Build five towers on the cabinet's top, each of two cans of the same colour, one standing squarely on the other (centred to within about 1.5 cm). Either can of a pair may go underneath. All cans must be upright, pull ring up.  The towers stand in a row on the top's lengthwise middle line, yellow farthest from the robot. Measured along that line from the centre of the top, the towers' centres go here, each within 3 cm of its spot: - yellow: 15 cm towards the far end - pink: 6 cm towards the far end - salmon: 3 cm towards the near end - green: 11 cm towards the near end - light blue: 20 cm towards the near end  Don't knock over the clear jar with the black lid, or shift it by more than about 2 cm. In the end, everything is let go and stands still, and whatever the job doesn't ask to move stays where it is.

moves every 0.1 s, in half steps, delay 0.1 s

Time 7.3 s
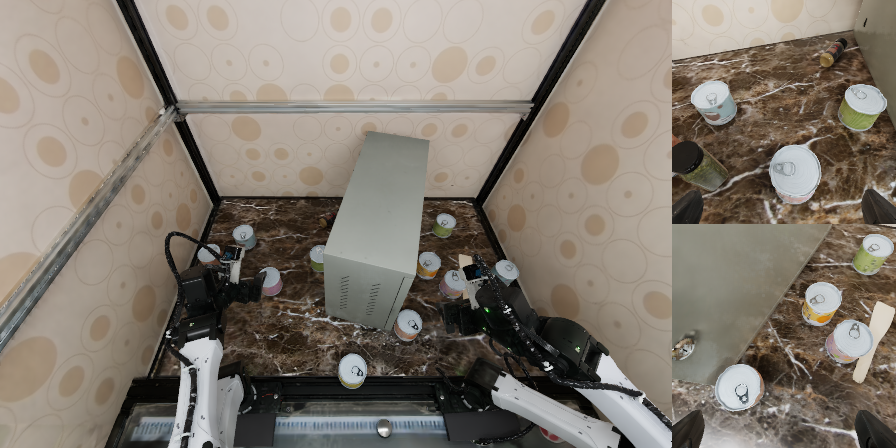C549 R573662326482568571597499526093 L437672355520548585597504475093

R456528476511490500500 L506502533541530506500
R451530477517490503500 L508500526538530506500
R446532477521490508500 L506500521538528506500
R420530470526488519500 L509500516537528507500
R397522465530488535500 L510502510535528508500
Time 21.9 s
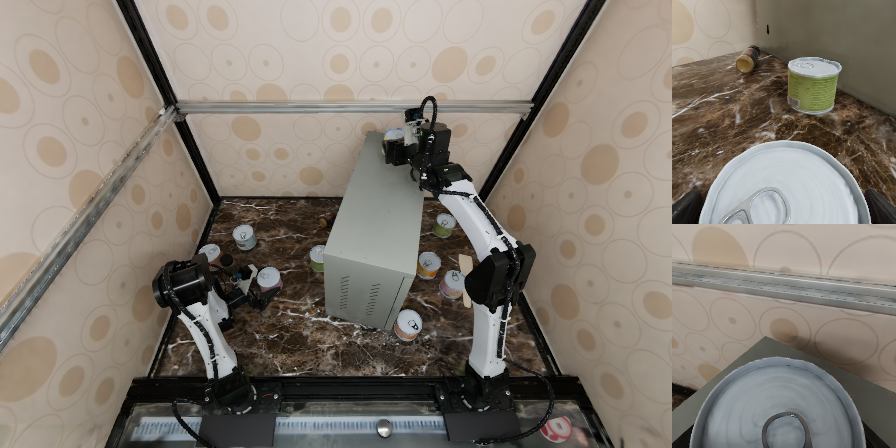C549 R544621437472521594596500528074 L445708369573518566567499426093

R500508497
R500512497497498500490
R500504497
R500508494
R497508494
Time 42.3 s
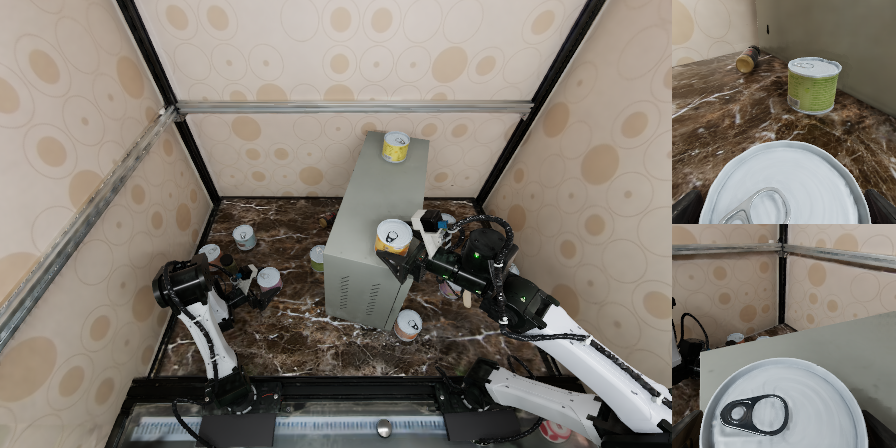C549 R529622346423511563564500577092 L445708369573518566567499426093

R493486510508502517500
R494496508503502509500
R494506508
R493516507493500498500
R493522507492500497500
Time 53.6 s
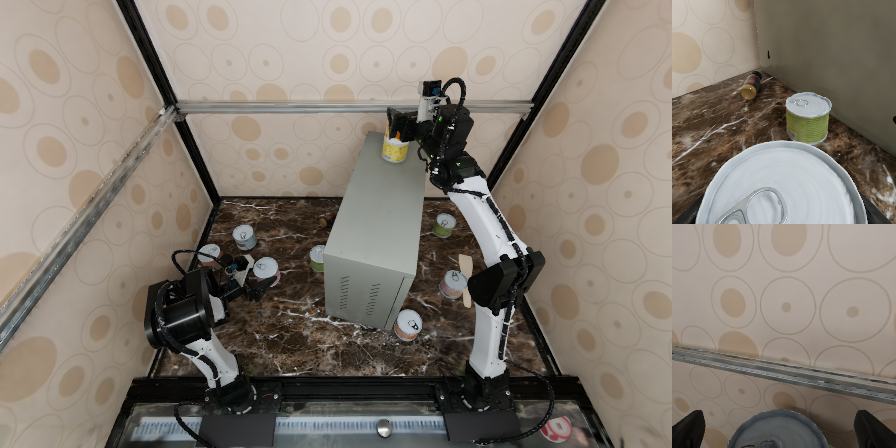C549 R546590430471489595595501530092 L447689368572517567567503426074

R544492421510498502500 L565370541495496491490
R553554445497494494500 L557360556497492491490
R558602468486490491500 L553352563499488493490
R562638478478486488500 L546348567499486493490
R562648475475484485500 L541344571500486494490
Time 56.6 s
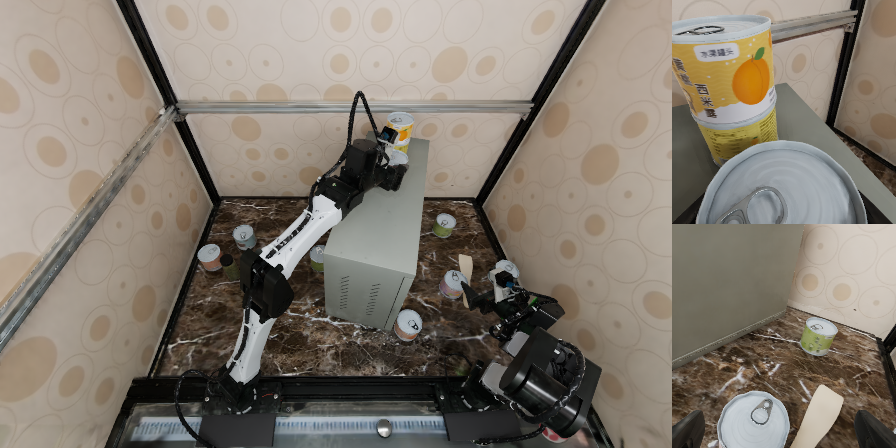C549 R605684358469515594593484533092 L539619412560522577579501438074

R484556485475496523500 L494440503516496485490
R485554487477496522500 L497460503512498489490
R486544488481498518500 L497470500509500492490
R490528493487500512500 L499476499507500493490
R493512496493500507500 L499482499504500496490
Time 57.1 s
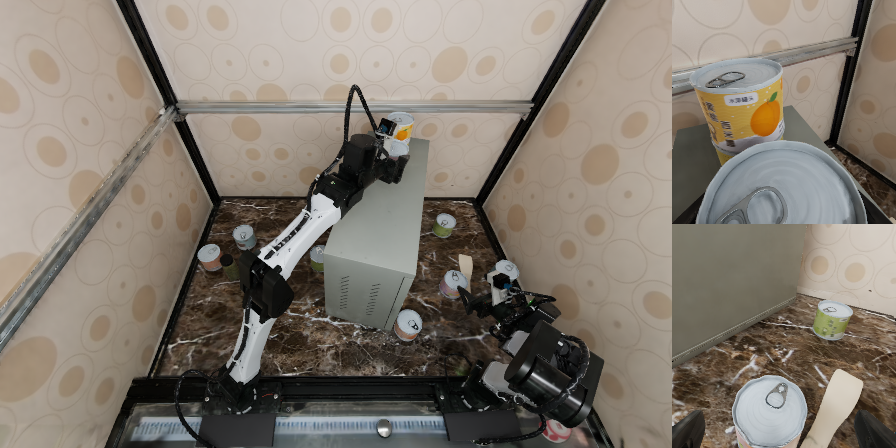C549 R604691356467521592593494535092 L538612413559514579580501440074

R499504499 L499490499
L497496497
L497496497
R501494501 L497496497
R503494503 L499496499
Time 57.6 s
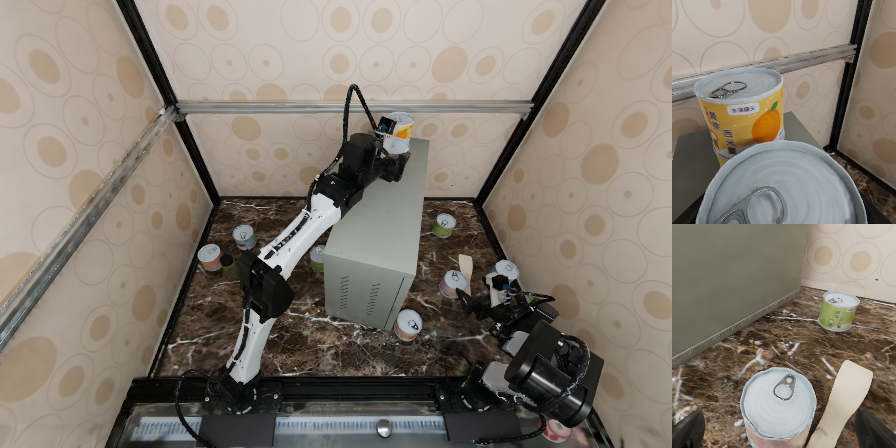C549 R603692355466523591593498535092 L538611413559512579580500440074

R503494503 L499496499
R503494503 L499496499
R503494503
R503494503
R503494503 L499504499
R501494501 L499506499
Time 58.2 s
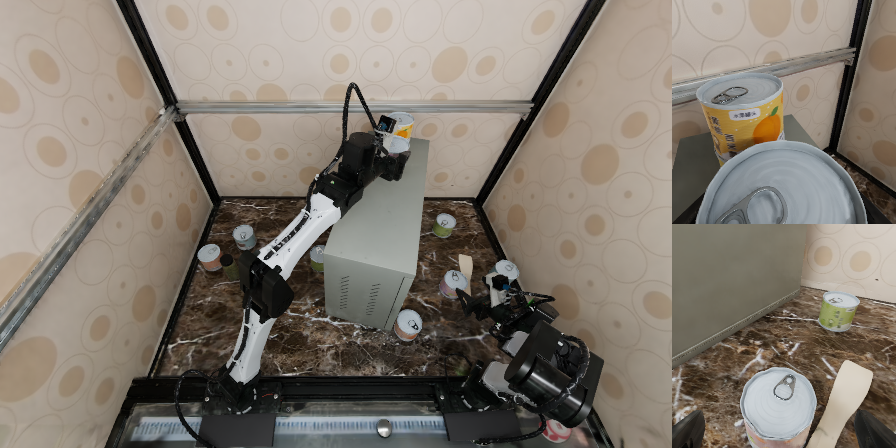C549 R603692355466523591593498535092 L538610413560511580580500440074

R501496501 L499506499
L500506500
L500506500
L499506499
L500504500
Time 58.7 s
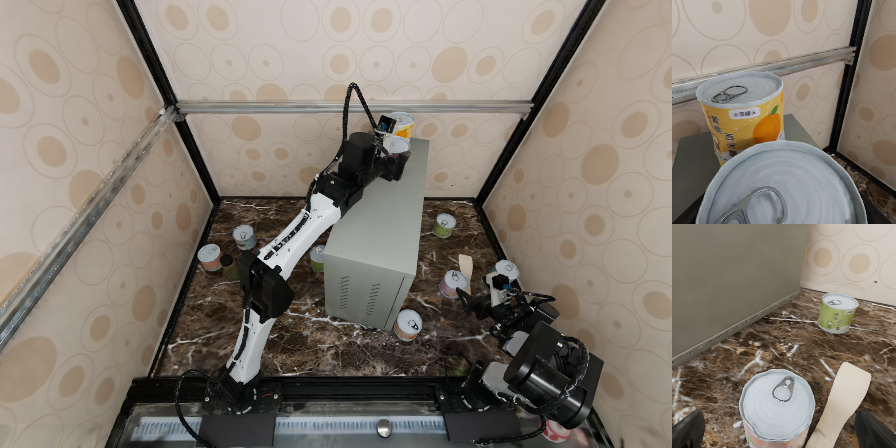C549 R603692356466522591593497535092 L538610413560512579580500440074

hold
hold
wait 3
R498506504 L500508503
R497510508 L500516506499502501490
R495520513499498501500 L501526507496502504490
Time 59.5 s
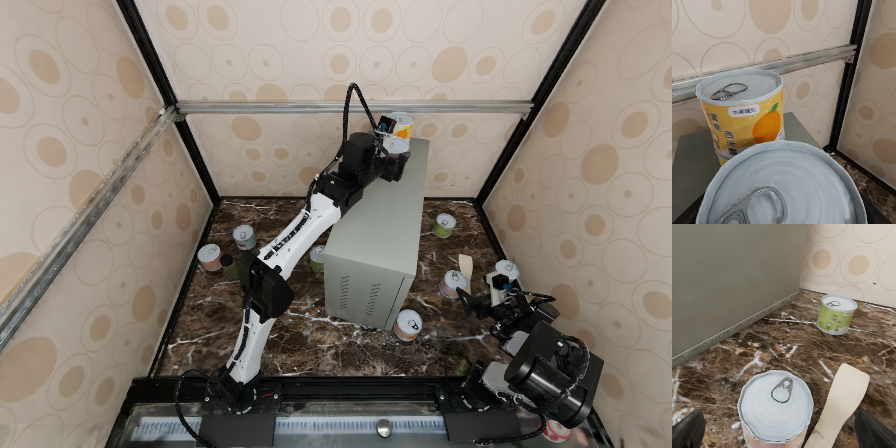C549 R603692356466522591593496536092 L538611413559513579580500440074

R494528517 L503534509494502505490
R494532520497500503500 L505540509494502505490
R496530523 L510548507493502507490
R495528524499502499500 L511552506491502508490
R496528525 L510546505493502507490
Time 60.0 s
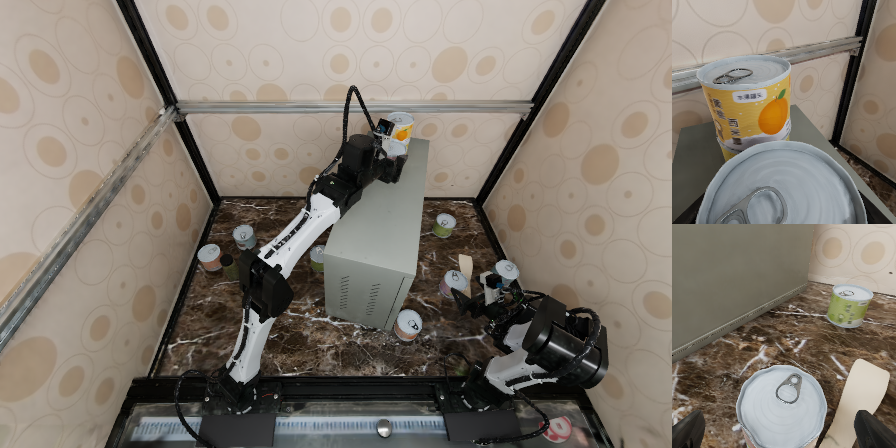C549 R601698359462524589592500539092 L537614414558515580581501441074

R496526525500502497500 L510542505494502505490
R499528528501502499500 L510544505493502507490
R498528530500502500500 L510534505494502505490
R495532530 L508526503
R495526527500504500500 L508526503
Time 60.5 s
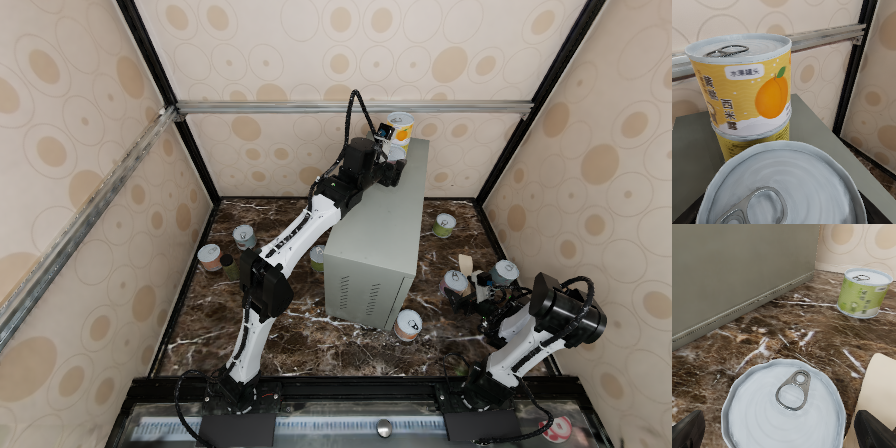C549 R599706364460526588591502541092 L537618414558519579581501441074

R496524523500504500500 L510526505
R501514518 L510524505
R501512513 L508524503
R501508504 L508524503
R500506500 L510526505
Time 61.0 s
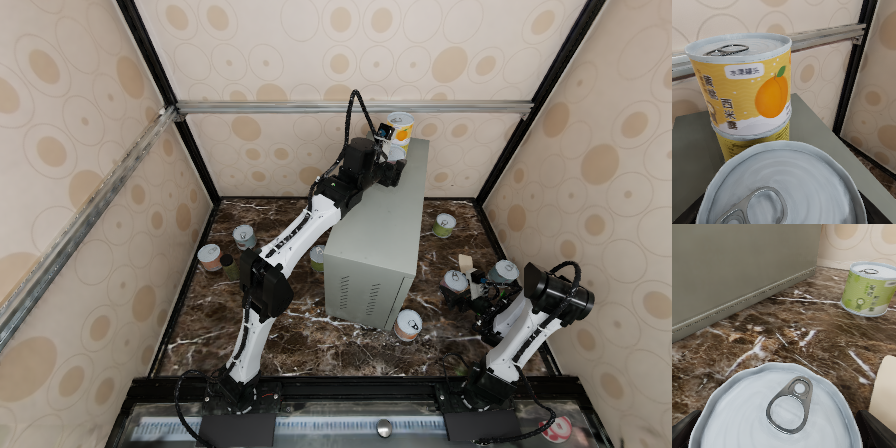C549 R598710368459525588591502542092 L537618414558519579581501441074

R501504499 L508524503
R500506497 L508524503
R500508497 L508524503
R500508497 L508520503
R497508497 L508514503
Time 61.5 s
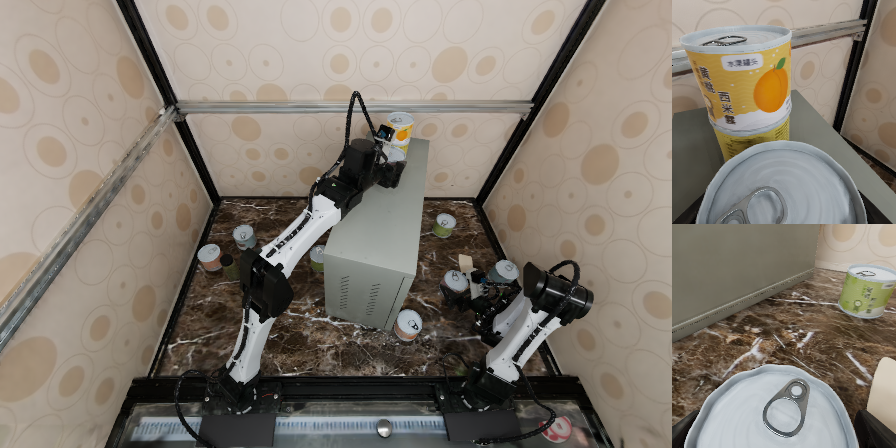C549 R598709368460525588591501541092 L538619414558520579580501441074

R497506497 L506508503
R497504497 L504504502
R500502497
hold
hold
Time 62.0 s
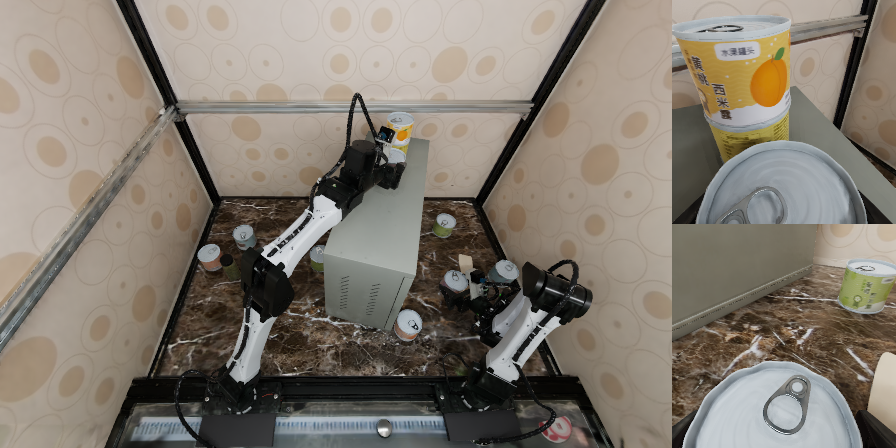C549 R598710368461526588592502540092 L538621415558521579580501440074

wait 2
L501502501
L500506500
L500508500
L500510500
L499510501
L497510500
L497510497
L499510499
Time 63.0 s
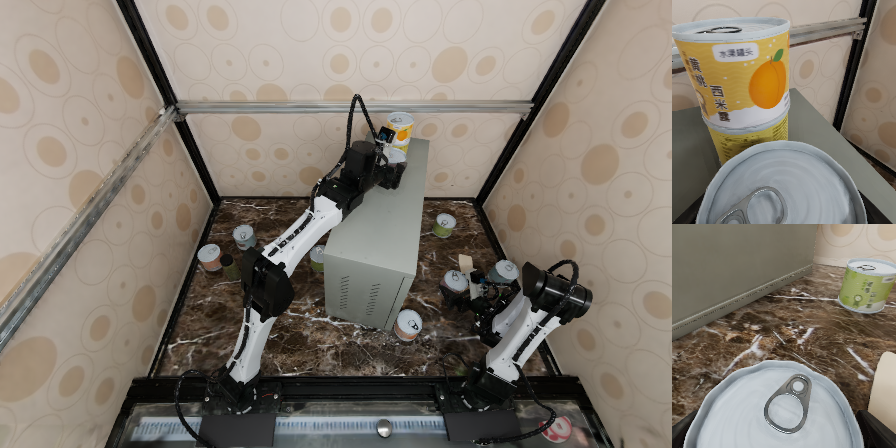C549 R598710368461526588592502540092 L539621415559519579580500440074

L497510497
L497510497
L497508497
L496510496
L494508497
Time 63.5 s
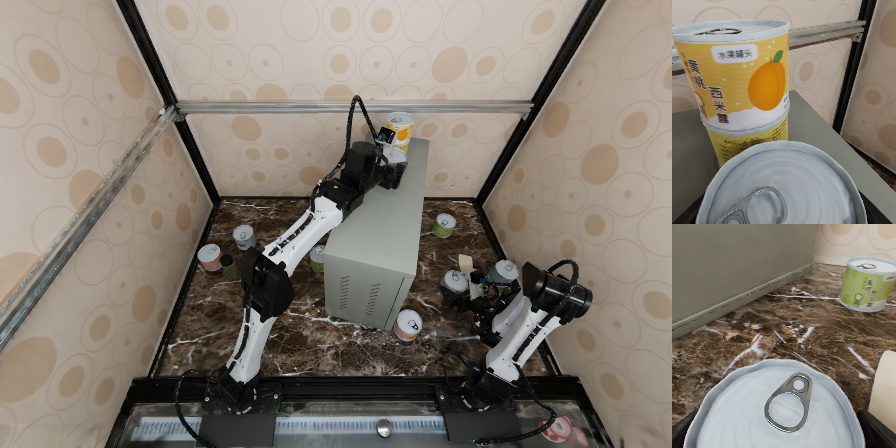C549 R598710368461526588592503540092 L539621416559518579580500440074

L496510496
L496508496
L496510496
L494508497
L496508496
L497508497
L499508499
L499508499
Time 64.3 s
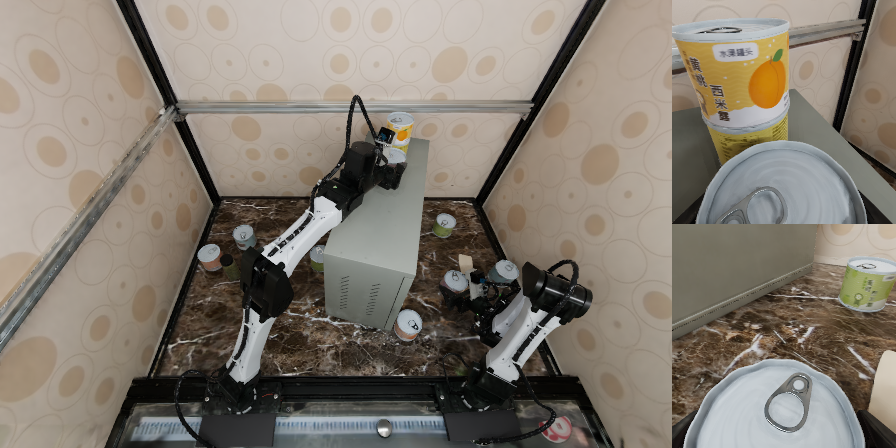C549 R598710368461526588592503540092 L538621415559519579580500440074

L500508500
L500508500
L500508500
L500508500
L500508500
L501508501
L501508501
L501508501
R500500500500498500469 L501506501499500501520
R500498500500498500469 L501504501499500501520
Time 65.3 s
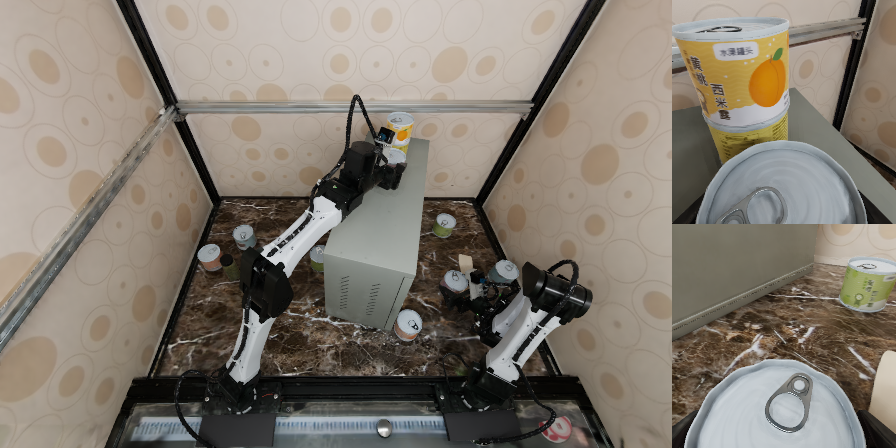C549 R598710368461526588592503540085 L538621415559520579580501440076

R500498500500500500483 L501496501501500499514
R499498501500500500488 L504474504507500493500
R499494501501500499488 L504456504513500488500
R501488501501500499488 L503442506518500484500
R501470501 L495400494526500478500
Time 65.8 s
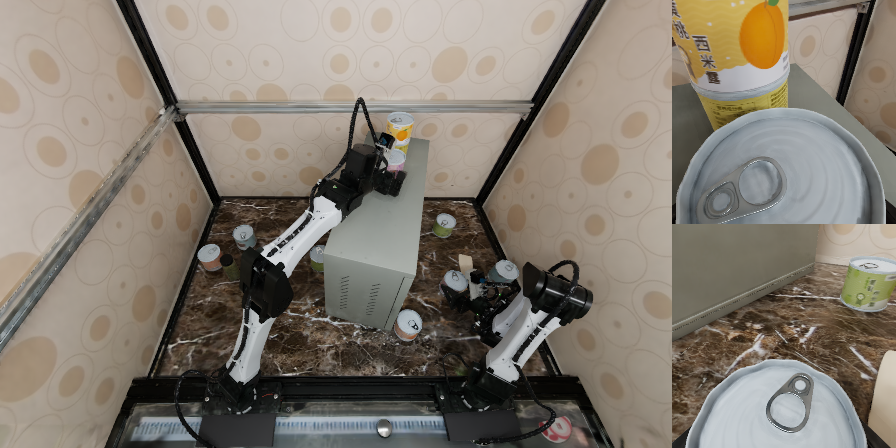C549 R598710367460526588591503540074 L537627414557528577580502440092

R503454503 L486362483534500471500
R501430507 L458342452539500469500
R501422510 L429326424544500468500
R497414517 L385362424530504488500
R495410527 L358394444520506506500
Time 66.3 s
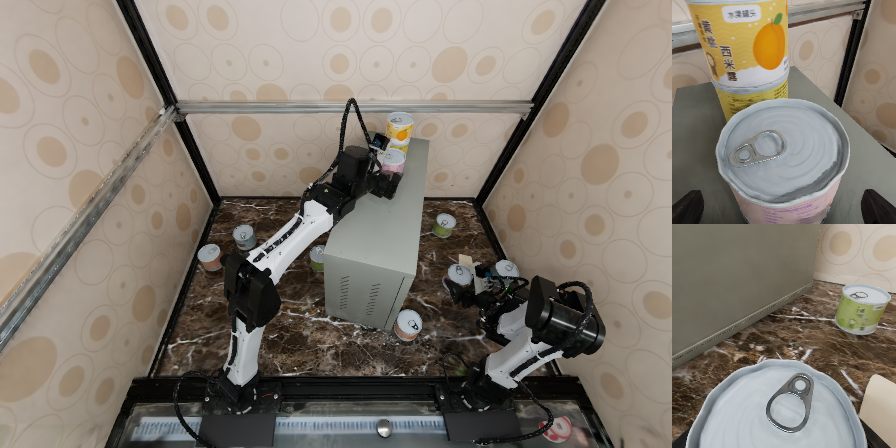C549 R598698368460524588591501541074 L531621406558526577580502440092

R493396539496502504490 L340438474509506524500
R493384548496504507490 L345492489496506539500
R493374551496506507490 L362532492487510548500
R492364554497508508490 L370542490484514550500
R493356548498512507490 L369540485487514548500
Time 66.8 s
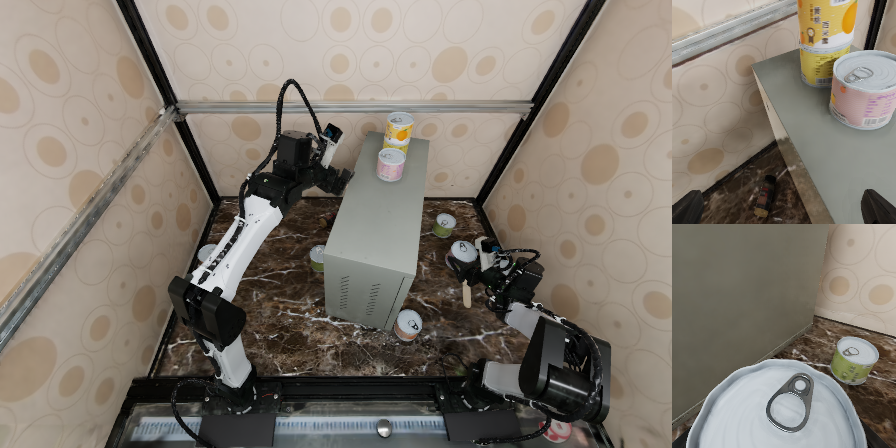C549 R594675375458522588590500544074 L497617402550540576578516440092

R493350545500512506490 L368538484488514546500
R491344541501514504490 L370552484488514546500
R490338536504514504490 L373558484488516546500
R485336533506516503490 L376566487487516545500
R479334530506516503490 L377572491486518546500
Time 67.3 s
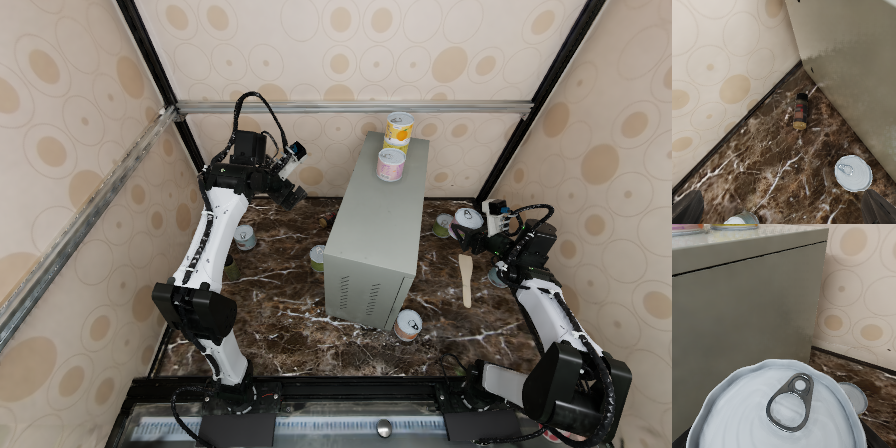C549 R590648383459522588591502542074 L466631398535567565569529433092

R469332531508514503490 L377582497483518546500
R463336534508514503490 L375594504480518546500
R450354543507514504490 L368602508477518546500
R442368549504514504490 L361604509477518549500
R424384554507512504490 L358606509474520549500
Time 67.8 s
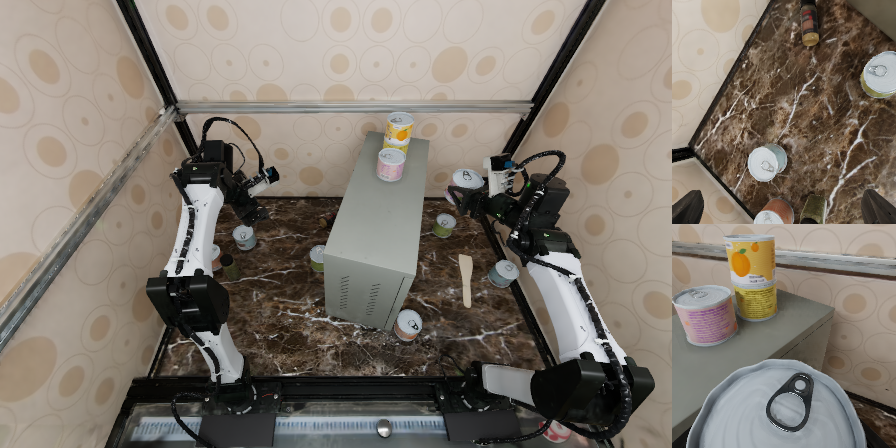C549 R578618389458519589591502542074 L439647394519585550554534423092

R419388556508512503490 L357608508473520550500
R407400559510514505490 L357608508473522550500
R402404562513516505490 L354606507473524550500
R403414566513518505490 L355606506471526548500
R406422569513520505490 L355610506470528547500
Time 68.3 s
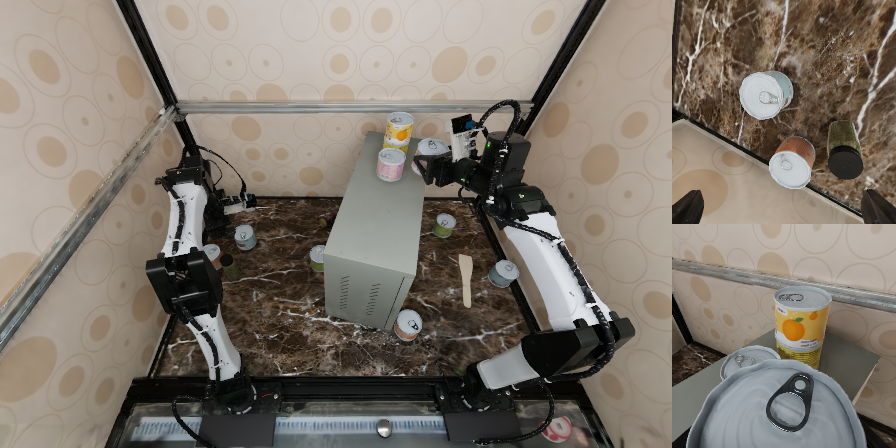C549 R554603399455521587589502546074 L413667391499595530534529410092

R429442574510522505490 L368604511474526546500
R451462573508522503490 L378594518480524543500
R482474560507520504490 L407570521486520535500
R500476547507518504490 L429552520492514527500
R510464526511516506490 L454534518498508518500
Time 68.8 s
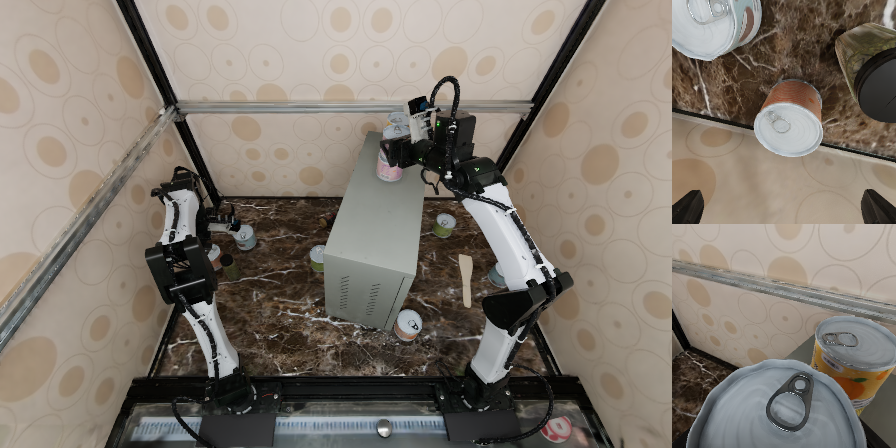C549 R537603411459526587590500543074 L393683389481597513514516402092

R512448513517512509490 L468522519501504513500
R512438508521512511490 L477518522503500509500
R510436507521510511490 L479516522504498507500
R510434507521510511490 L479516522505496506500
R508434506521510511490 L482516522505496506500
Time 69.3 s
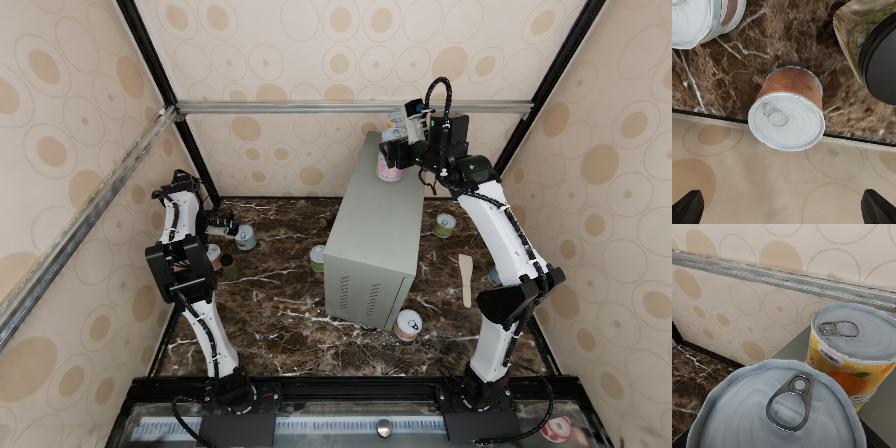C549 R537606413461529587591500540074 L390685388477597512509514401092

R507440507521508511490 L485514519506496503500
R503458509517504509490 L488510514
R500472508513502505490 L493502507
R498480504508500503490 L497498503
R497488503506500503490
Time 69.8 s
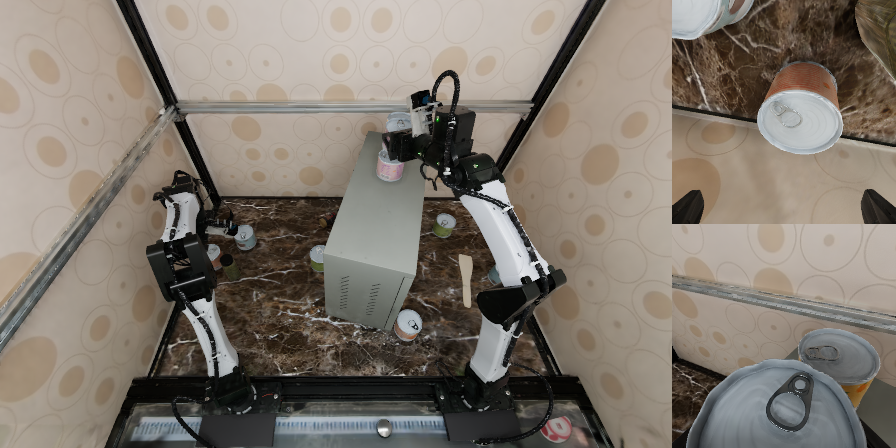C549 R539599413464521591593501537074 L388687391475596514509516402092

R497494503
hold
hold
R499506499
R499508499
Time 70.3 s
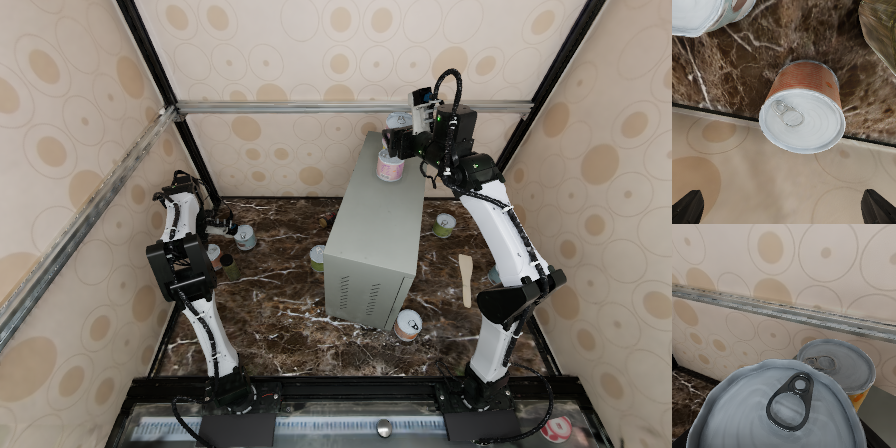C549 R538597414464518591593501537074 L388687391475596514510517402092

R500508500
R499508499
R499506499
hold
hold
hold
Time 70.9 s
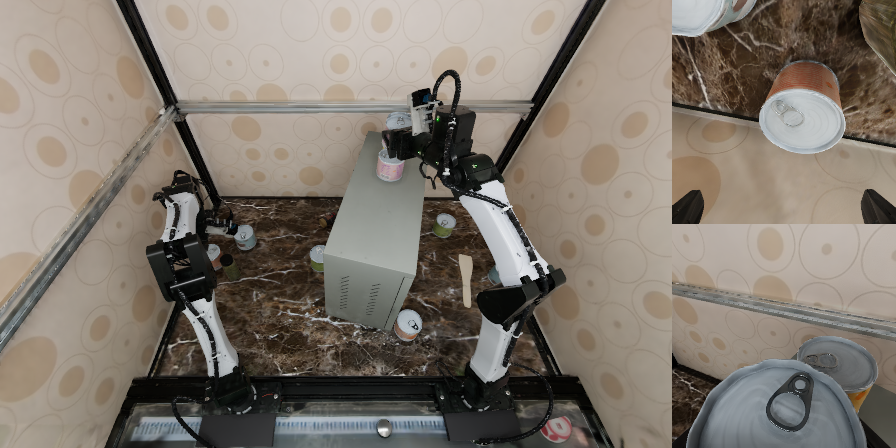C549 R538598414464519591593501537074 L388687391475596514510517402092

R499506499499500499490 L501508499497500500500
R499512499497500497490 L500518497496500498500
R497520500494500497490 L494538497490500495500
R497522500494500497490 L490558495485500495500
R500520500494500497490 L493576496482500492500
R501524501494500497490 L494580497480500494500
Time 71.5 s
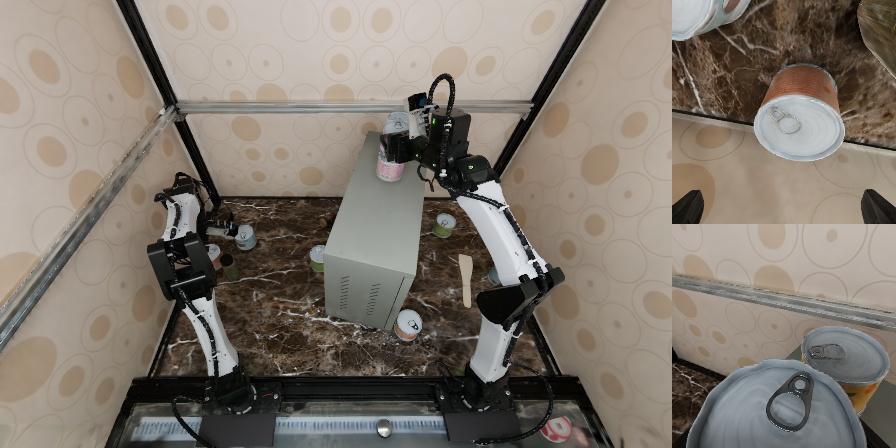C549 R537602414464523590593501537074 L388691391477597510511513401092

R503516500 L497572497483502494500
R501514499497500497490 L499566499485502495500
R503502497 L499556501487502495500
R504492496501500499490 L498550504487502495500
R504492496 L498536504492502497500
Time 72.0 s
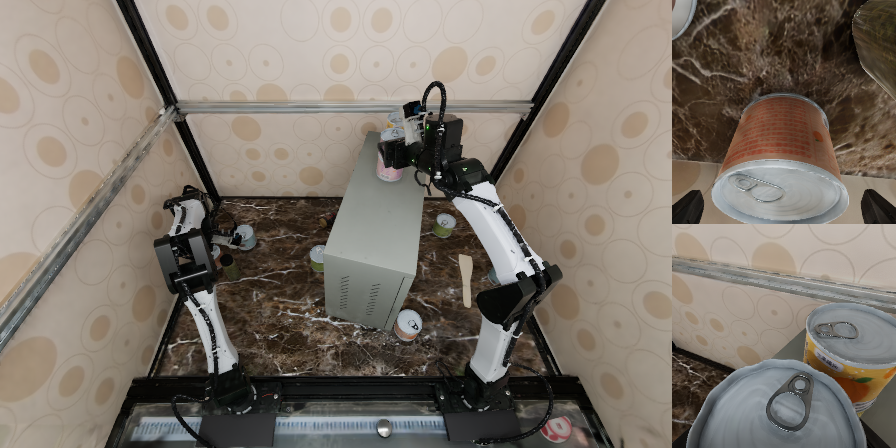C549 R537608415464527589593501537074 L388705390481598500511502401092

R504494496 L500526503493502498500
R504494496 L501518499
R504494496 L500514500
R504494496 L500514500
R504494496 L500514500
R504494496 L500512500
R504494496 L500512500
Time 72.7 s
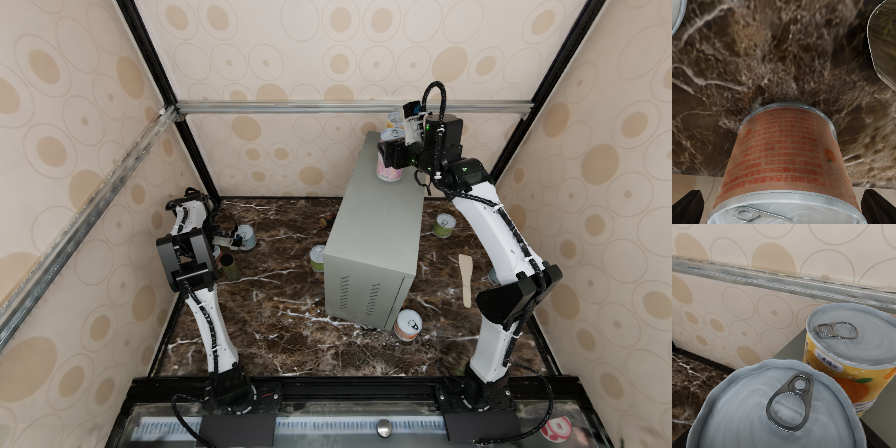C549 R537608415464527589593501537074 L387707390481598499512501401092

R504494496 L501510499
R504494496 L502506496
R504494496
R504494496
R504494496
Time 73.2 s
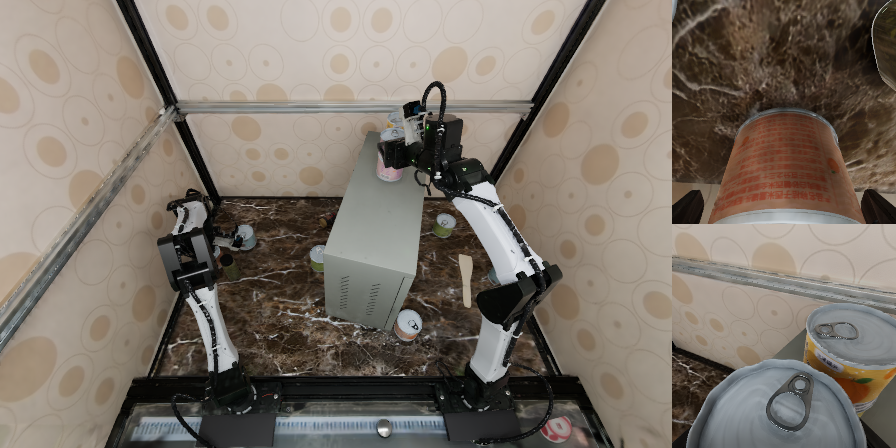C549 R537608415464527589593501537074 L387709390482598497512499401092

R503494494
R502494496
R502494496
R503496497
R501496499
R501496499
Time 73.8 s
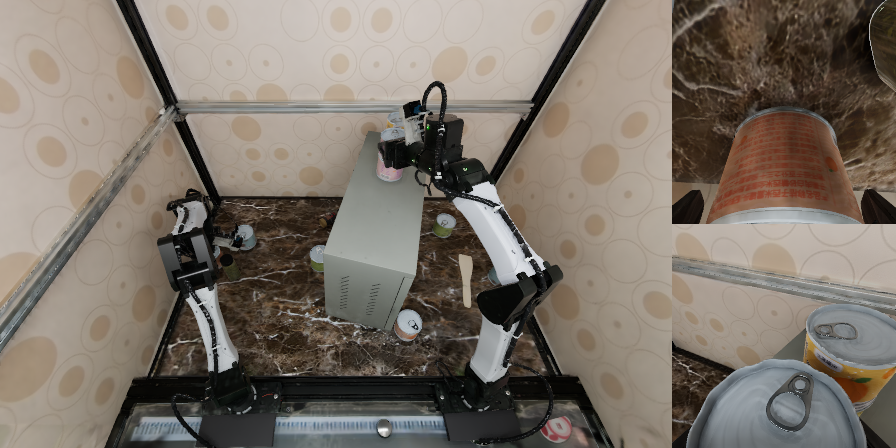C549 R537607415464527589593500537074 L387709390482598497511499401092

hold
hold
hold
hold
hold
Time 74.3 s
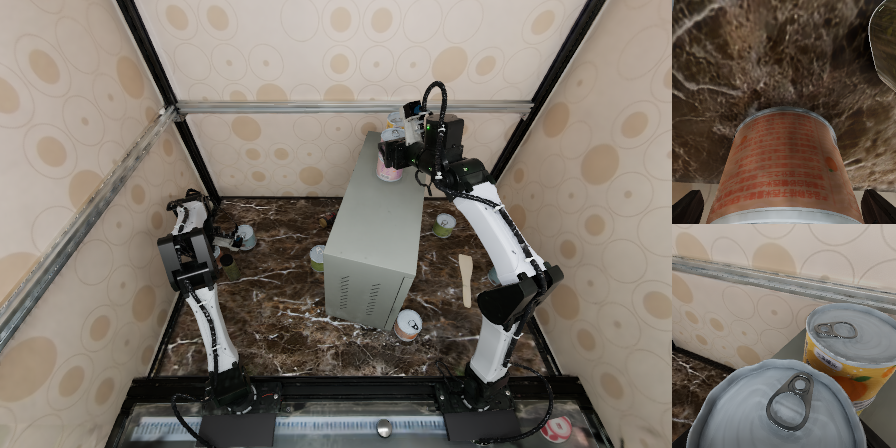C549 R537608415464527589593500537074 L387709390482598497511499401092

hold
R500496500
R499504501499500501490 L500498500500500500469
R499512501497500500490 L501498501500500500469
R499512501497500500520 L501498501500500500484
R499514501497500500520 L501498501501500499488
R499506501497500500514 L500490503501500499488
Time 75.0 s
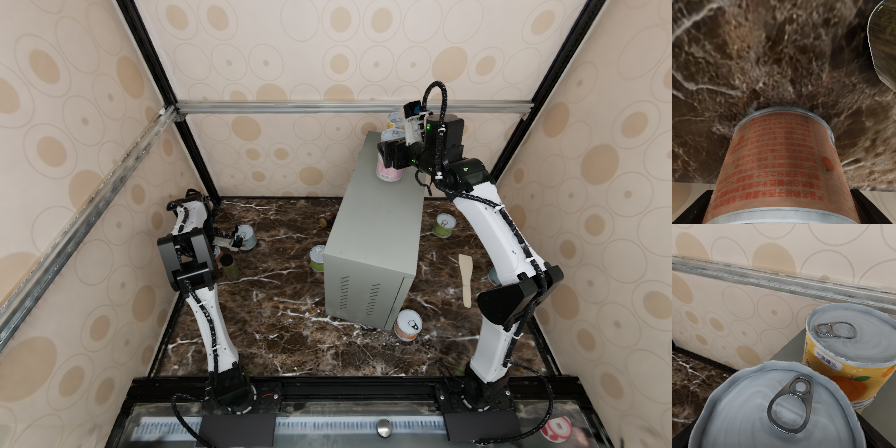C549 R537607415464526589593500537085 L387709390482598497511499401074

R497512503496500498500 L501484504500500500488
R497520506493500498500 L505460512
R497528508492500497500 L508438514
R500512503496500498500 L509410522506506503490
R502490496501500501500 L515394522507514504490
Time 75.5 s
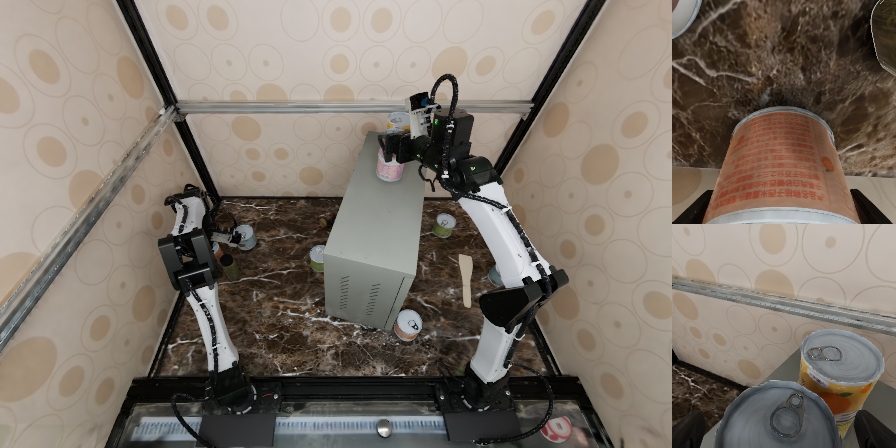C549 R538600413463520591593500537092 L386703392481598498511500401074

R508466476507500504500 L533404524508526506490
R516450458514500506500 L547420527508536509490
R529462437511498503500 L585444530504542507490
R535488426506496500500 L613440539510544507490
R542556431485490490500 L639436540511538506490
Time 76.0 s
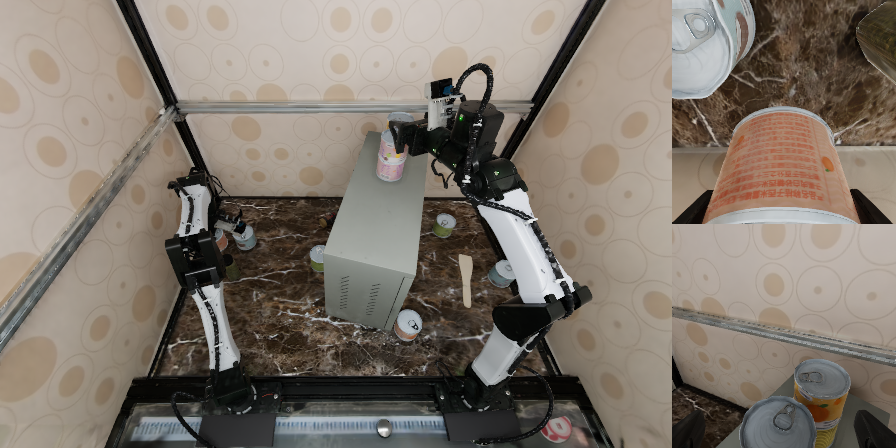C549 R543584402463505593593501537092 L395692398479598504493502400074

R543612444467482479500 L649432537514530506490
R545644458459476473500 L648430510514510503490
R540660463454472469500 L642430485514492503490
R534666460454466469500 L609436453511466503490
R530662453456464470500 L580444431510450502490
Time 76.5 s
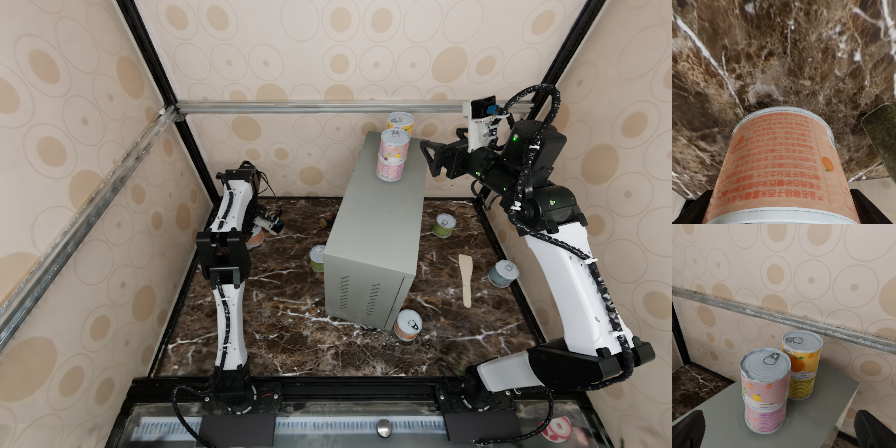C549 R557588386457511590590495544092 L427690403480598507475502403074

R530660447457462474500 L547454424508438503490
R527658444458462476500 L525462427508432503490
R525662441458462479500 L513466441511430503490
R521664440458462482500 L513470447511430503490
R514668438458462487500 L517472454511432503490
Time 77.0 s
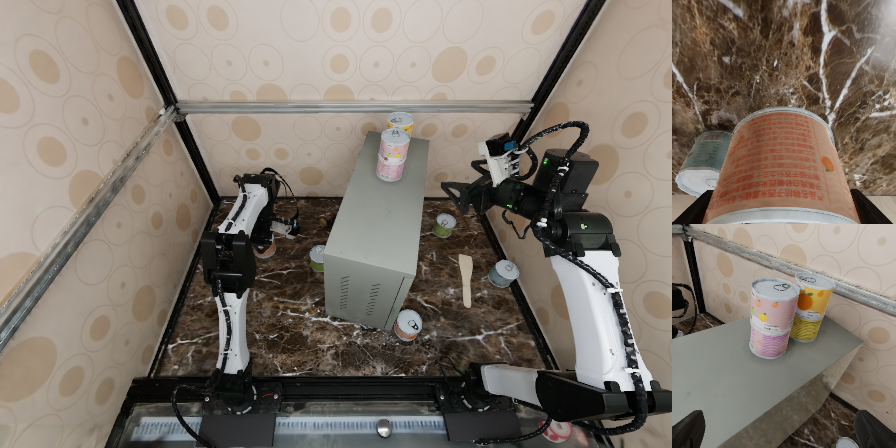C549 R569603373448526581581486557092 L437689390478598498508499400074

R509668437458464490500 L521474458510434502490
R499668438459464491500 L520476463508434500490
R497666438462464494500 L518478464508432500490
R489666439462464497500 L518480467507432499490
R484666439460466499500 L522484468506434497490
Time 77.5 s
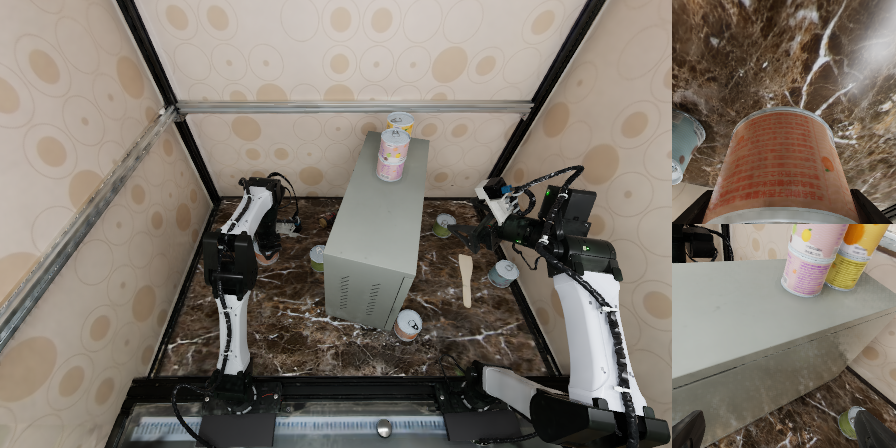C549 R573623362440538570570482569092 L440690384478597491544501410074

R478664438462466500500 L525486471504434496490
R474660437463466501500 L525492471504434496490
R473658435465468503500 L525496471502434496490
R471654434463468504500 L527500470502434496490
R471652431464468506500 L528502471502434496490
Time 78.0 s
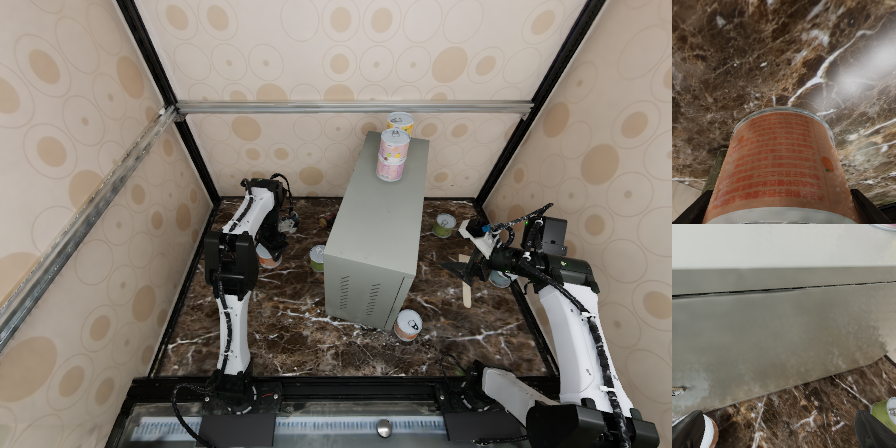C549 R571646353433548557556483581092 L444691381484598486574502432074

R469648428464466506500 L528506471499434496490
R469646422463466507500 L529508478502434496490
R468642418463466507500 L529510484504434496490
R465638415463466510500 L531520493504440496490
R465638412463466510500 L531522504504444496490
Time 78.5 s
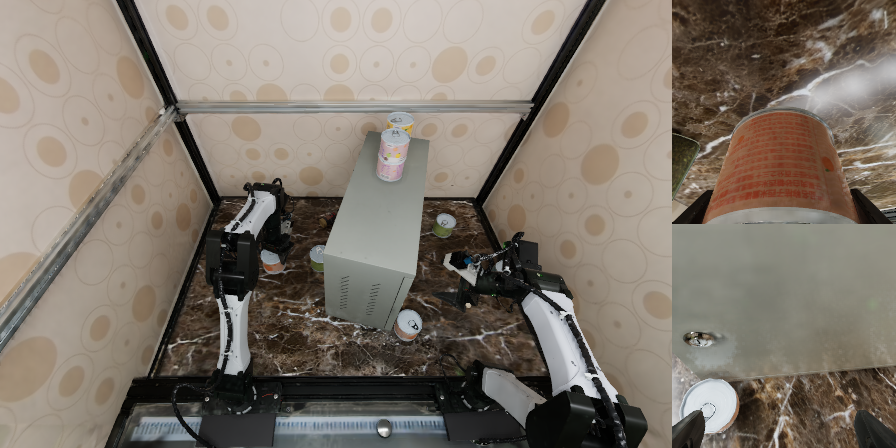C549 R569667345428555542540484590092 L447695378490597480593502463074

R468628415463468510500 L528520515504458496490
R466616417464470511500 L522526521503470497490
R470590427466476513500 L516522515500480497490
R473572433466482513500 L514510512503488497490
R477550443466488513500 L511496506503492497490
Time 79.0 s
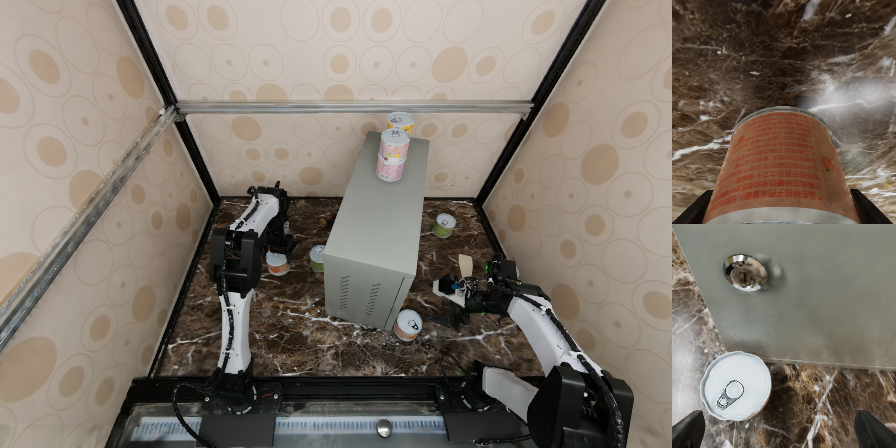C549 R566685338424559529525486596092 L450701380495598479598502482074

R478540444464492514500 L511490503503494497490
R481536444461494514500 L510490502503494497490
R479536443460496516500 L508492500
R479536443460496516500 L508492500
R479536443457498515500 L507494499
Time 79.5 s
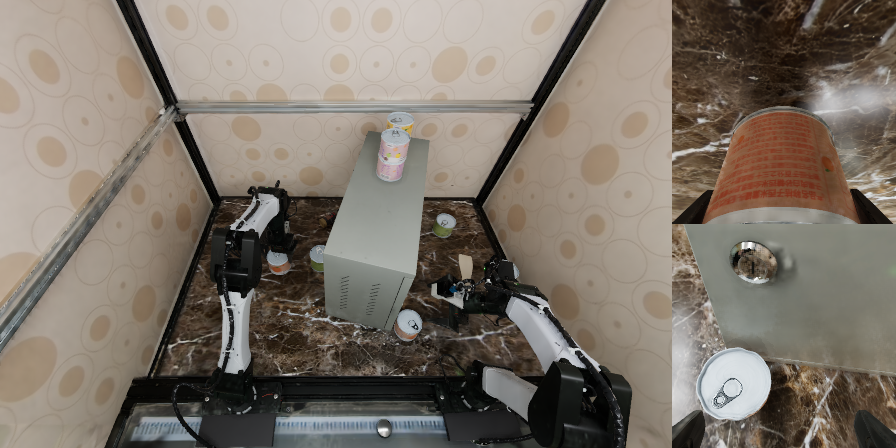C549 R566686338424559528522483596092 L451701381496598480599501485074

R482528448461498514500 L504494499
R486512458471498510500 L501494499
R490504468480500508500 L499494499
R492500477486500505500 L497494500
R495502483490500504500 L499494499
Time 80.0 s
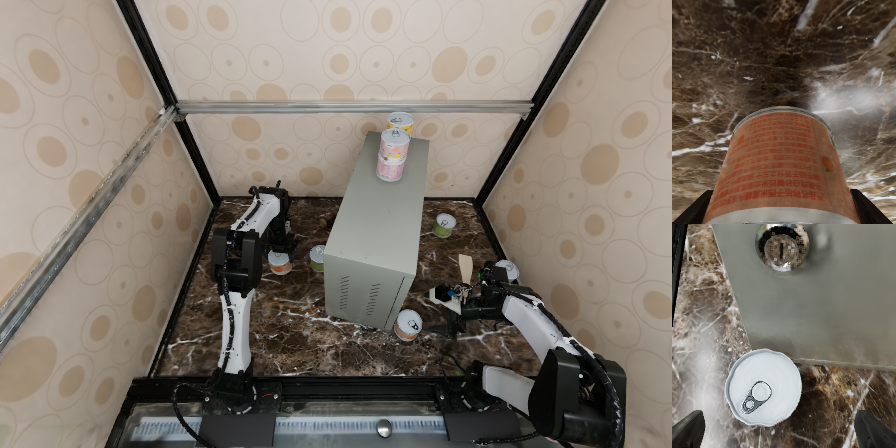C549 R564690332421558519522497598092 L451701381496598480599501486074

R497500491 L497494500
L497494500
L497494500
L499494499
L499494499
